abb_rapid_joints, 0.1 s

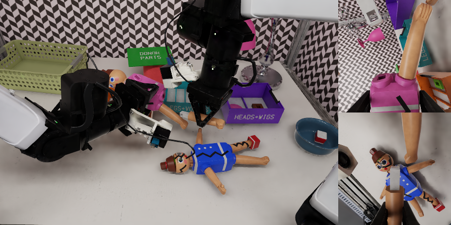R joints 36 91 80 -78 -7 -20, 215 -122 145, -8 10 -99, 82 -56 -13, 19. L joints -51 90 29 49 -11 99, 293 -6 136, 75 -62 -22, -5 28 -96, 60. Camera -157 -24 480, 76 -5 -65, -4 -100 3
T_ROB_R: MoveAbsJ [35.8,91.0,80.0,-78.0,-7.4,-19.7], vmax, fine, tool0;
T_ROB_R: g_MoveTo 19.1;
T_ROB_L: MoveAbsJ [-51.2,90.3,29.1,48.5,-11.2,98.6], vmax, fine, tool0;
T_ROB_L: g_MoveTo 60.4;

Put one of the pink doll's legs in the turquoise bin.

T_ROB_R: MoveAbsJ [35.7,91.3,80.5,-78.6,-7.5,-20.3], vmax, fine, tool0;
T_ROB_R: g_MoveTo 0.0;
T_ROB_L: MoveAbsJ [-51.4,90.0,28.8,48.9,-11.5,98.2], vmax, fine, tool0;
T_ROB_L: g_MoveTo 19.7;
